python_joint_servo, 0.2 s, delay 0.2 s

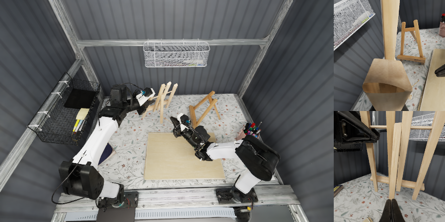R joints 45 95 37 66 5 -4, 337 15 239, 76 63 11, 63 -77 4, 0. L joints -11 82 78 -21 39 41, 392 121 336, 57 -75 -34, -81 -43 -39, 11. Camera -130 55 876, 64 -1 -77, -3 -100 -1
right.servo_j([0.779, 1.654, 0.648, 1.149, 0.096, -0.077])
right.gripper.move(0.000)
left.servo_j([-0.198, 1.425, 1.357, -0.361, 0.672, 0.719])
left.gripper.move(0.011)

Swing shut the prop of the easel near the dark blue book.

left.servo_j([-0.200, 1.415, 1.358, -0.292, 0.664, 0.716])
left.gripper.move(0.000)
